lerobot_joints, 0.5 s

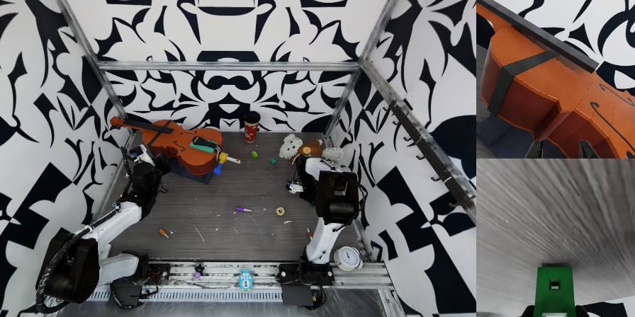R joints -3 109 71 -63 26 -59, 289 -392 42, -19 -42 -89, 85 -52 6, 24. L joints -11 70 33 27 -16 -31, 393 269 224, 98 8 -19, 16 -87 47, 24. Camera -137 -39 897, 61 -1 -79, 0 -100 1
{"right_j1.pos": -2.9, "right_j2.pos": 109.1, "right_j3.pos": 70.6, "right_j4.pos": -62.6, "right_j5.pos": 25.6, "right_j6.pos": -58.7, "right_grip.pos": 27, "left_j1.pos": -11.2, "left_j2.pos": 69.6, "left_j3.pos": 32.9, "left_j4.pos": 26.8, "left_j5.pos": -15.5, "left_j6.pos": -31.3, "left_grip.pos": 27}

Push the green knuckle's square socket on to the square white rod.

{"right_j1.pos": -2.9, "right_j2.pos": 109.2, "right_j3.pos": 69.9, "right_j4.pos": -65.1, "right_j5.pos": 26.3, "right_j6.pos": -59.4, "right_grip.pos": 0, "left_j1.pos": -11.2, "left_j2.pos": 69.6, "left_j3.pos": 32.9, "left_j4.pos": 26.8, "left_j5.pos": -15.5, "left_j6.pos": -31.3, "left_grip.pos": 27}
